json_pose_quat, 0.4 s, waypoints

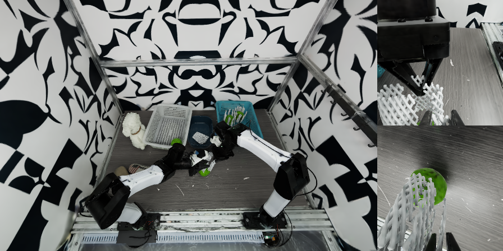R 259 -83 141, -7 28 -96, 26 -92 -29, 12. L 222 -27 168, 13 -93 -35, -99 -13 0, 17. Camera -127 63 907, 63 0 -78, -1 -100 0
{"right": {"position": [0.259, -0.083, 0.141], "rotation": [0.147, -0.980, -0.135, 0.013], "gripper": 0.012}, "left": {"position": [0.222, -0.027, 0.168], "rotation": [0.377, 0.618, -0.539, 0.430], "gripper": 0.017}}

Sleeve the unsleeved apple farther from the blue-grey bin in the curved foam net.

{"right": {"position": [0.261, -0.079, 0.146], "rotation": [0.154, -0.979, -0.136, 0.005]}, "left": {"rotation": [0.377, 0.618, -0.539, 0.431], "gripper": 0.011}}
